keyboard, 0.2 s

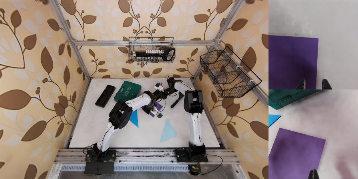R 198 837 582, -73 68 -3, 37 44 82, 0. L 115 831 440, 8 99 10, -68 13 -72, 22. Camera 883, -1 78 63, 100 1 0

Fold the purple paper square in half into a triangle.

-
